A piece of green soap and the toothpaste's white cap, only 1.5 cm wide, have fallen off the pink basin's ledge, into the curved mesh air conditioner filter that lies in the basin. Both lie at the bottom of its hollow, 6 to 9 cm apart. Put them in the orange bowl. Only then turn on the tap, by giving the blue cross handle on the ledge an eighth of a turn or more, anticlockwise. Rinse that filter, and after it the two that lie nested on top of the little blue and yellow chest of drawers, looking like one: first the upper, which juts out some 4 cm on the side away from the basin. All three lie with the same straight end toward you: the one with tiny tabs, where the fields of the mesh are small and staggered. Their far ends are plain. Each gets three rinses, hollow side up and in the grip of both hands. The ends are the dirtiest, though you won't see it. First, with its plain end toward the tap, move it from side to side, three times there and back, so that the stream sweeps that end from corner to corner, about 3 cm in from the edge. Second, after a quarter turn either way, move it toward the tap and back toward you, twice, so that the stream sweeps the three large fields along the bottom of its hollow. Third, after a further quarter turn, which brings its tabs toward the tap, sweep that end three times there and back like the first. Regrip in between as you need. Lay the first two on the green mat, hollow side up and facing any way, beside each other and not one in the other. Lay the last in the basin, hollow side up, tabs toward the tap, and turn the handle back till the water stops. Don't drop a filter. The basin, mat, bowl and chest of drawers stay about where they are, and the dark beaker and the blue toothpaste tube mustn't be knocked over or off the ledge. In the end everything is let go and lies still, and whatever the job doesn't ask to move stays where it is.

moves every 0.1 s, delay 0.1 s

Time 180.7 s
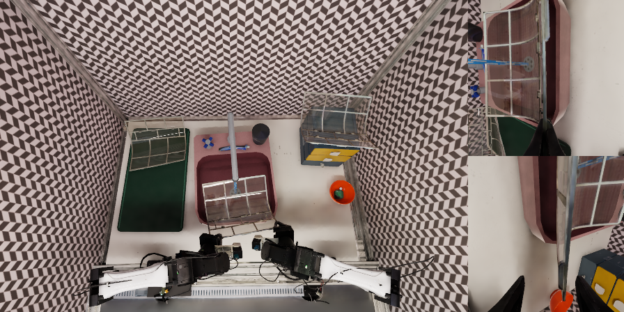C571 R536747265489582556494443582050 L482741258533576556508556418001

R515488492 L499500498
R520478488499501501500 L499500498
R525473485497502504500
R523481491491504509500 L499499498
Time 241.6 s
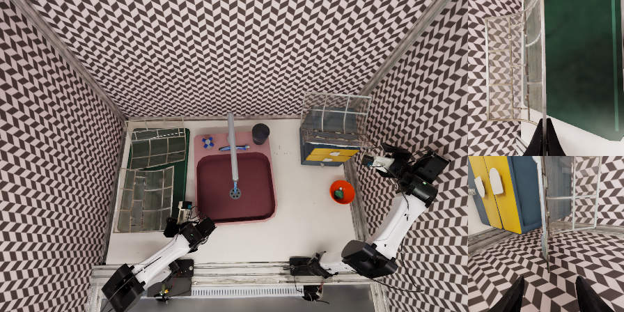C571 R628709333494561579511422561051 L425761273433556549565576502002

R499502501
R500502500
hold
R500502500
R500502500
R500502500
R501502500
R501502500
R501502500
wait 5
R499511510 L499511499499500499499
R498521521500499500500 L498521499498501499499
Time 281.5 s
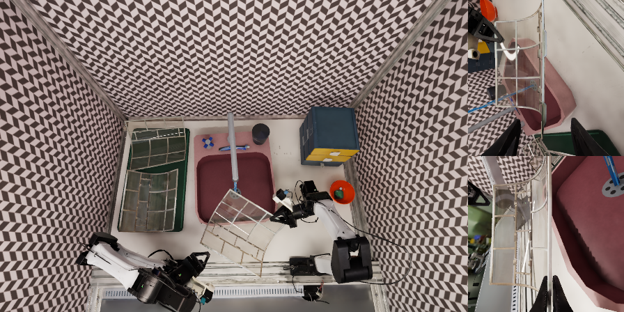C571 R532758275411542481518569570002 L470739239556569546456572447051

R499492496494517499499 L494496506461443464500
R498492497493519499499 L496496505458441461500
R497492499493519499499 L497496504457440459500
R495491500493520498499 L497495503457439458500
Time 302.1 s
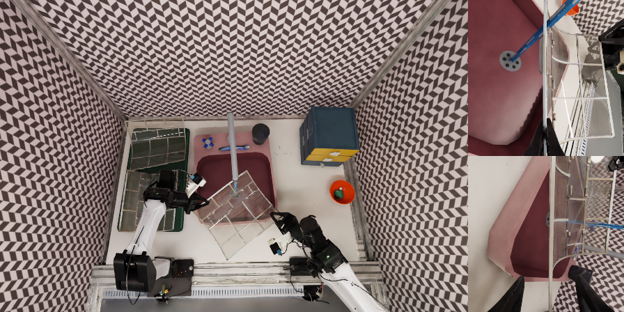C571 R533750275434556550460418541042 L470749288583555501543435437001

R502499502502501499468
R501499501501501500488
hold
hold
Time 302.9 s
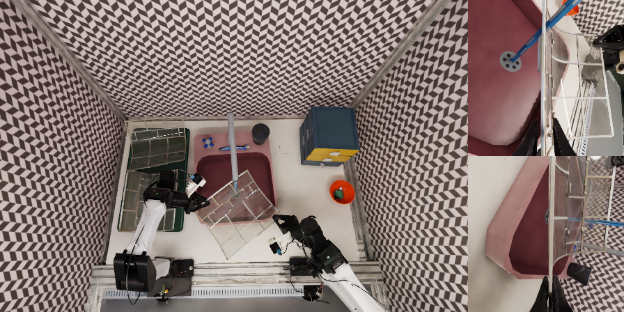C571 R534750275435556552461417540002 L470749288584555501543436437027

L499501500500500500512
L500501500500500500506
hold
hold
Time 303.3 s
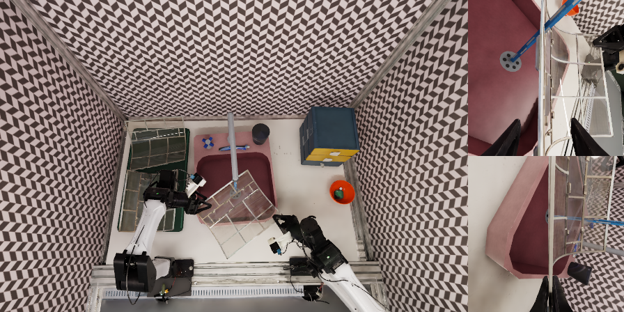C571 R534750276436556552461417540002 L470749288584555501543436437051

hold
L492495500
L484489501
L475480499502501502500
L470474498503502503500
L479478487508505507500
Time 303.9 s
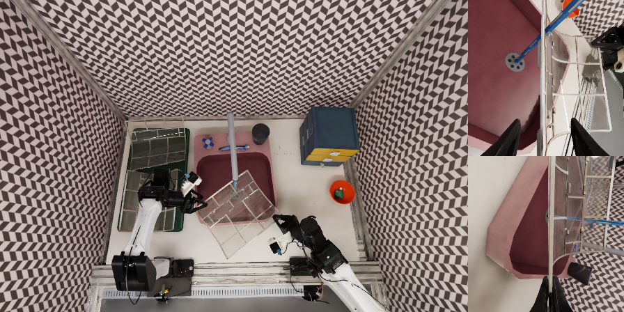C571 R534750275435556552461417540001 L465745289583555504544439434051

R499499499500501500499 L489485476511508511500
R497499497499503500499 L496489469514509514500
R497499496498505500499 L498488468518508515500
R498498496496509499499 L499491469518508515500
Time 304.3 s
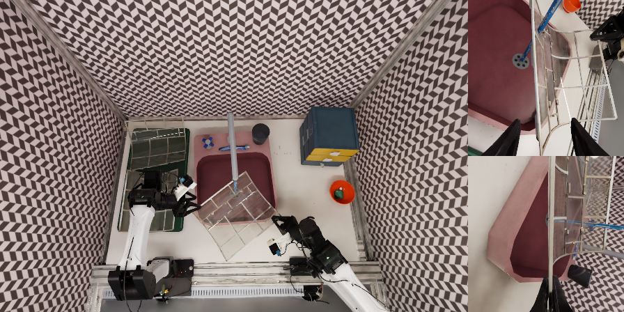C571 R532750274434556550461418541001 L461738285578562509545455423051

R499498496495512499499 L498495471517507516500
R499497496494515499499 L499498473517507516500
R499494497494517499499 L501500473517506516500
R499493499494519499499 L503501472518505516500
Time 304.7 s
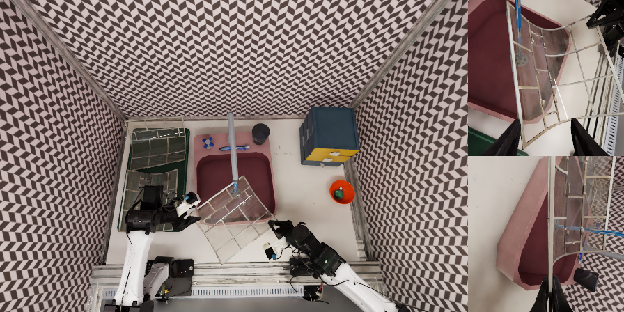C571 R529751269436560549462420547001 L462734275570569517542479412051

R500492500494521499499 L504501474519504516500
R500492501495521499499 L503501476519503516500
R500491501495522500499 L503501480519501515500
R500490502495522500499 L502502483520499515500
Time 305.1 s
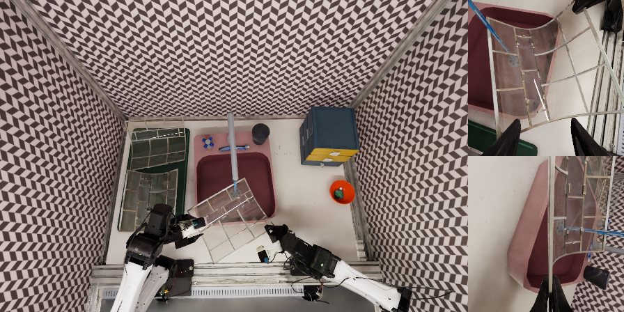C571 R525751265443565551466425557001 L465732263563574525531505405051

R499489502495521500499 L501502486521497515500
R499488502496521500499 L498503491522495514500
R498488501496520500499 L495505497523492514500
R498489501496519500499 L493507501524490513500
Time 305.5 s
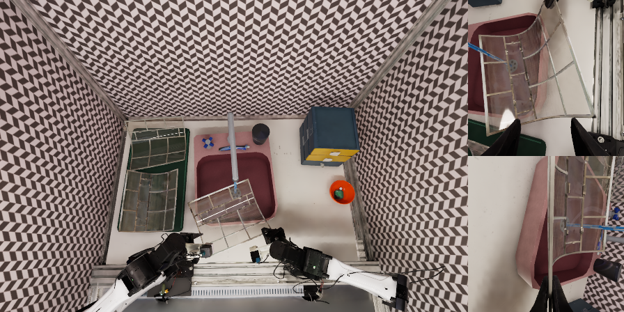C571 R522750263452570552473431568001 L468732250558575532514529405051

R500489502497518500499 L492504503524489511500
R502490504499515501499 L490502510520485507500
R503491504500513500499 L490502513518484505500
R504492505501511500499 L493504514517485505500
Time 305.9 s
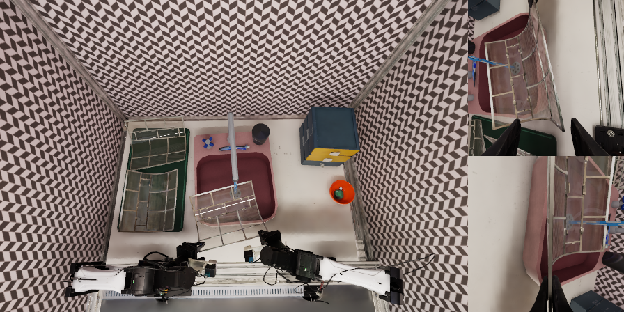C571 R520749261458573553482436574002 L468734245552574543504548412051

R502491505501509499499 L496505509516490505500
R503491506502507499499 L497502509513491503500
R503491506503506499499 L497501513509491500500
R503491506504505499499 L499501515507492499500
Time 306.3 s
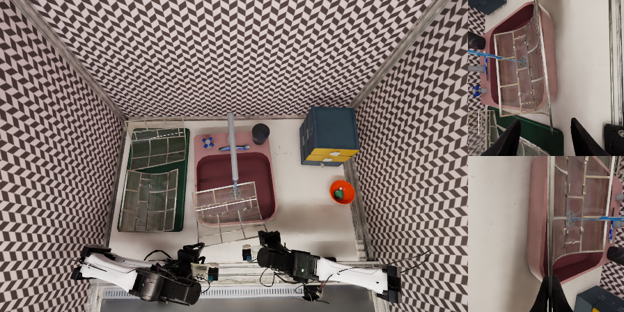C571 R519749261461575554487438577002 L468737245546572552503558418051

R503492506504504499499 L501503514506493499500
R503491507504504499499 L504503512505496498500
R503491507504504499499 L505500510504497497500
R503491507504503499499 L504498508504497497500
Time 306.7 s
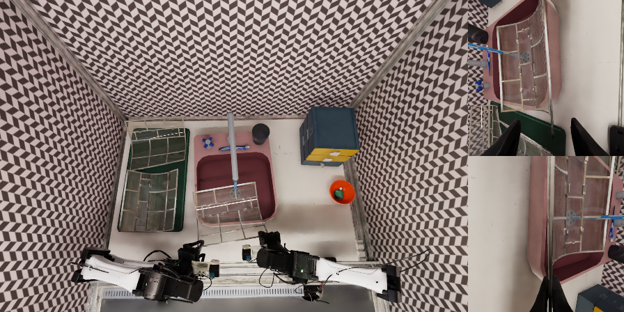C571 R519749261462575554488438578002 L467739247543571556506560420051

R502493506503503499499 L504496505503498497500
R502496504502502499499 L504497504503498498500
R502499502 L503497504503498498500
L503497504503498498500
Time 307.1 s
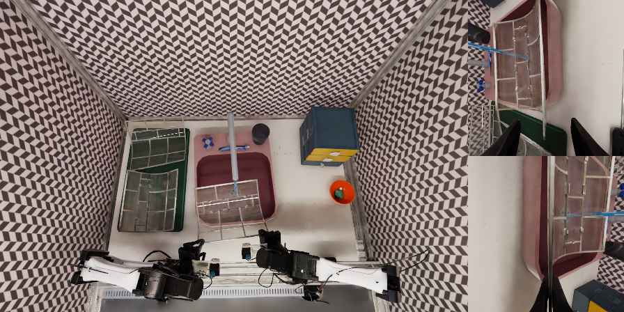C571 R520747262464574557490436576002 L468739248543570557507560420051

L502498504503498498500
L501498504502498499500
L501499503
hold
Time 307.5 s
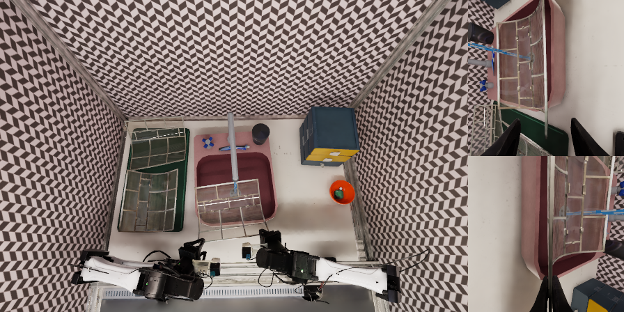C571 R520747263465574558490436576002 L468738249544568559508562422051

hold
hold
hold
hold
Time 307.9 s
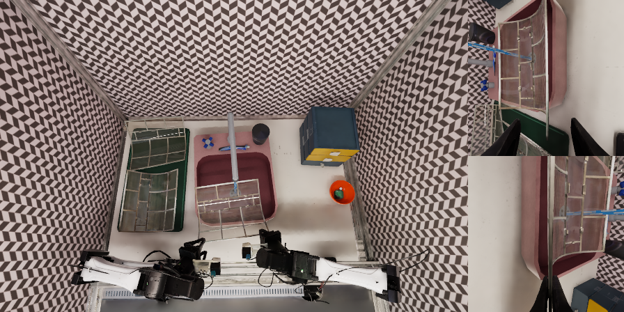C571 R520747263465574558490436576002 L469738249544568559509562422051

hold
hold
L506511507499500499500
L513522515
L513521512
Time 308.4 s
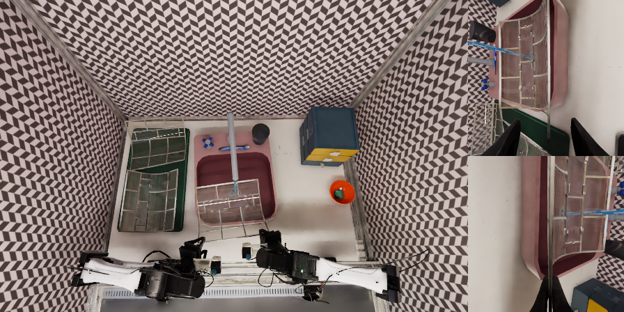C571 R520747263465574558490436576002 L468740251541568561511563423051

L518514506498505496500
L521507504498507494500
L517505502498506495500
L512502499498505496500
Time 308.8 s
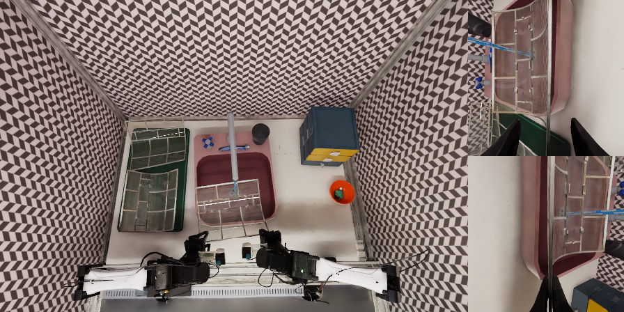C571 R520747263465574558490436576002 L471746256539568562512563423051

L511498495498506496500
L507499495498504497500
L505500496498503498460
L504500496498502498460
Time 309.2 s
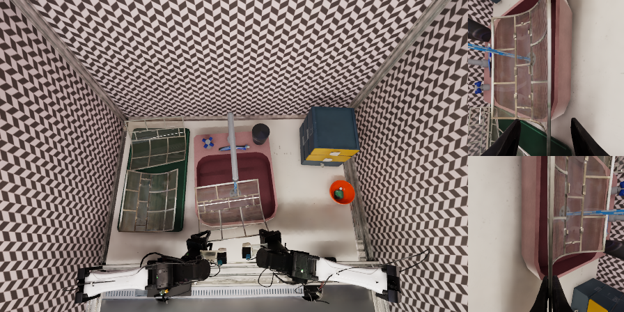C571 R520747263465574558490436576002 L473746256542568560511562422042

L503500497499502498468
L502500498499501499488
hold
hold
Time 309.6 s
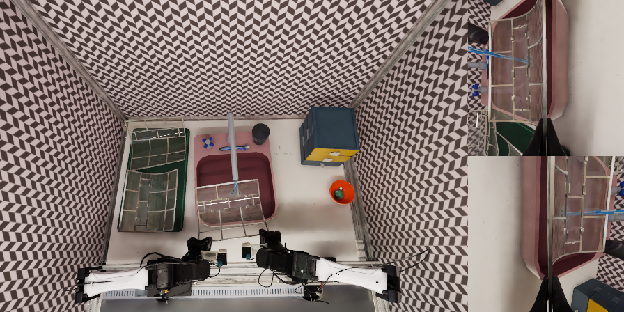C571 R520747263465574558490436576002 L473746255544568559510561421002

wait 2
R485499498501497501499 L487498493501498500499
R471498495501495501499 L473497487501495500499
R467497495501494501499 L469497487501494501499
R461495496502494502499 L463495488501492501499
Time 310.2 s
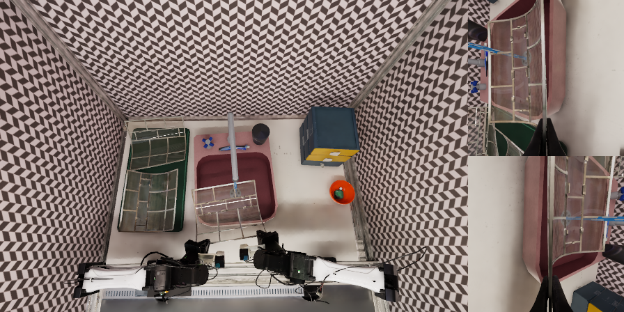C571 R516747261463574556487436576002 L470747252543568559511561421002

R459495496502494503499 L461493488502491501499
R463494497502494503499 L464492490502491501499
R488495504502499503499 L488492504502495501499
R514495509502503502499 L512492517502498500499
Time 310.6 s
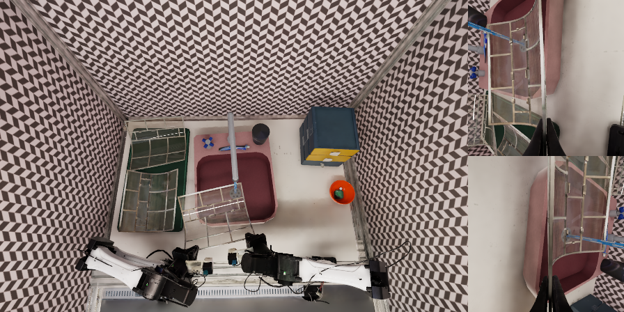C571 R506747259460574554483436575002 L460747247540569561514561422002

R527495511503505502499 L526492522503503500499
R537497507502506502499 L537493519504508500499
R543499505501507501499 L542495518504510500499
R542501503500507500499 L541496515503509500499
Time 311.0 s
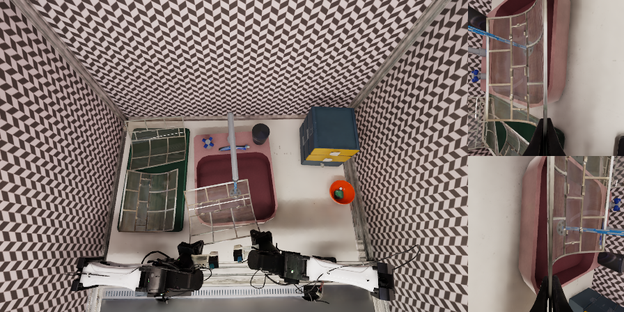C571 R513746262461572558487434574002 L467745253540569560514561422002

R543501501499508500499 L543497514503510500499
R544502499499508500499 L544498512502510500499
R541503499499508500499 L540498511502509500499
R542503496499508501499 L541497509502509500499
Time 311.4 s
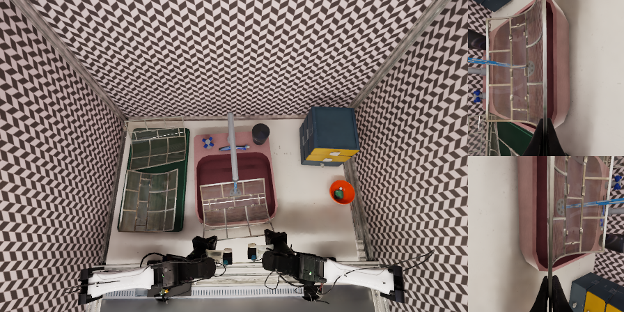C571 R527745262466572561492433574002 L480745256545568558508561421002

R542502495499508501499 L542495508502509500499
R539501494499508501499 L539494507502508501499
R540501492499509501499 L540494505502508500499
R540502490500509501499 L541497504502508501499
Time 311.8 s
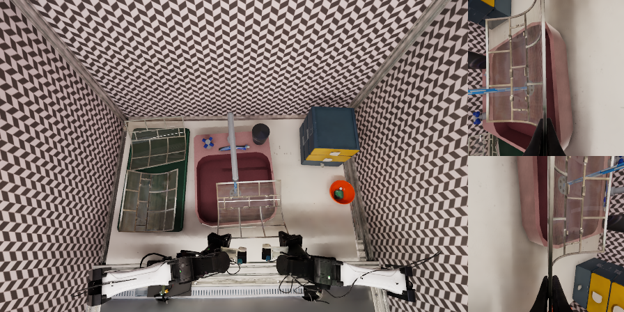C571 R540745261470572563497434575002 L493746258550568554502561421002

R537502490500509502499 L538498503502508501499
R511501498500504502499 L511498503502503501499
R483500507500500502499 L484498502502498501499
R467500510500497502499 L468498502502495501499
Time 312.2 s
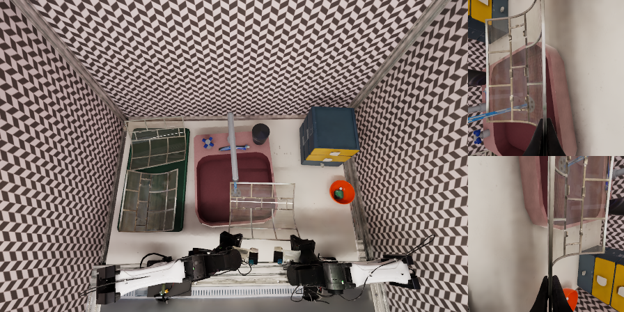C571 R549745258473572564501434575002 L502746258553568551497561421002

R457500510500494502499 L459499500501494502499
R454500509501493502499 L455499499501492502499
R457500508501493501499 L459499498501492501499
R456499506501493501499 L458499495501492501499
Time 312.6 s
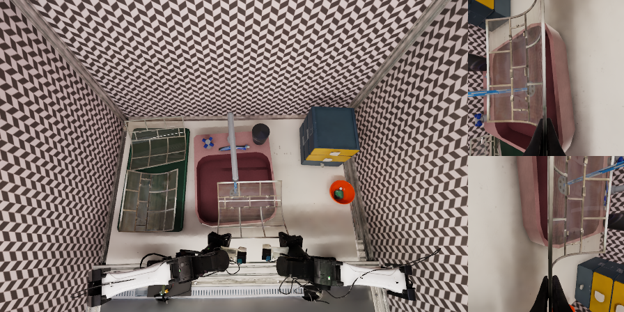C571 R537746261469572562498434575002 L490745258549568554501562421002

R455498505501492501499 L457499493501491501499
R459498504501493501499 L461499493501491500499
R458498502500492501499 L460500491501491501499
R457499500500492500499 L460500489501491500499
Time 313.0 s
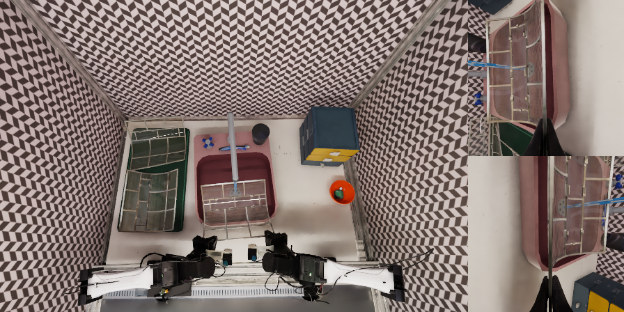C571 R523746261464572560493434575002 L477745256545568558506562422002

R461499500501493500499 L463499490501491500499
R459500498501493500499 L462499488501491500499
R459500496501493500499 L462498485501491500499
R461499495501493500499 L463497486501490500499
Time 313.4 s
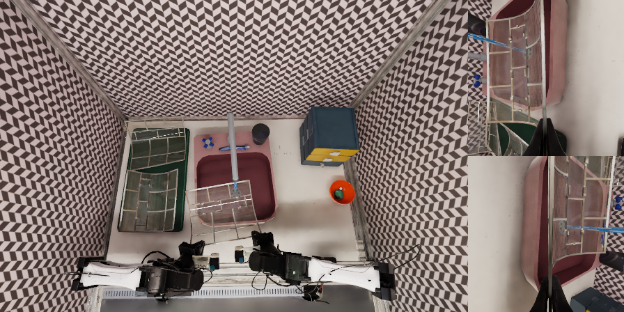C571 R511746260460573556486435575001 L465746251541568561512562422002

R486497502501498501499 L486494500501494499499
R512497508502503502499 L511492514501498499499
R527496511502505501499 L526492520502502499499
R538498508502507501499 L537492519503508500499
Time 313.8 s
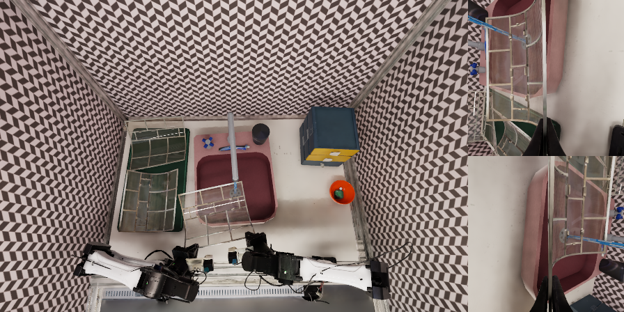C571 R508746260459573555484435574001 L461746250538569561516560422002

R544499506501508500499 L543494518504510500499
R543502504500508500499 L542496516503509500499
R545502502500508499499 L544497514503510499499
R545503500499508499499 L545498512502510499499
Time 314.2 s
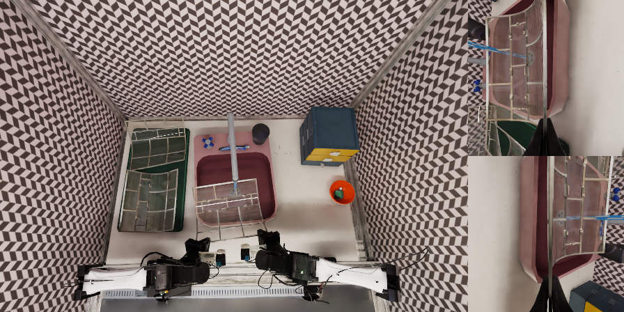C571 R520745262463572559490434574001 L473745255542569559510561422002

R541504499499508500499 L541497510502509499499
R543504497499508500499 L542497508502509499499
R541503495499508501499 L541495507502509500499
R539502495500509501499 L539494507502508500499
